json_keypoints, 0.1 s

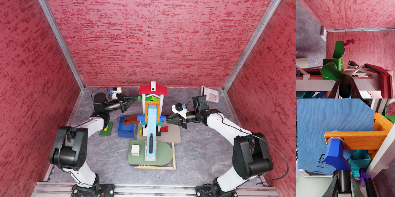R 318 -73 200, 3 93 -36, 100 -4 0, 19. L 416 122 260, 47 -88 -1, 1 -1 100, 18. Camera -122 37 898, 65 1 -76, 2 -100 1
{"right": {"points": [313.6, -185.4, 242.4, 298.1, -72.6, 199.6, 337.2, -74.0, 199.6]}, "left": {"points": [360.2, 228.0, 261.0, 416.4, 121.9, 278.8, 416.2, 122.1, 241.3]}}

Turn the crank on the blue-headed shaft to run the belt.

{"right": {"points": [302.3, -184.9, 237.7, 286.9, -72.1, 195.8, 323.2, -73.1, 195.5]}, "left": {"points": [360.4, 228.1, 261.0, 416.5, 122.0, 270.0, 416.4, 122.1, 250.0]}}
